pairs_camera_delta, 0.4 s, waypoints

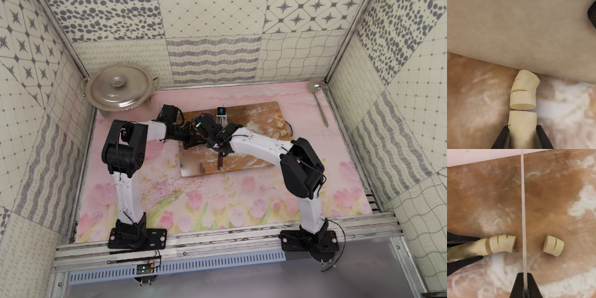R -7 -47 1000, 3 -15 99, 100 4 -2, 3. L -82 -43 1079, 82 15 55, 19 84 -51, 23. Camera 944, 2 -51 -86

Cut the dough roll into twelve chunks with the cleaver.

R: position x=-1 y=-1 z=+0 rotation rx=+0.0 ry=-0.5 rz=+0.1 grip=-3 | L: position x=-1 y=-2 z=-1 rotation rx=+0.8 ry=+0.3 rz=+0.4 grip=-1
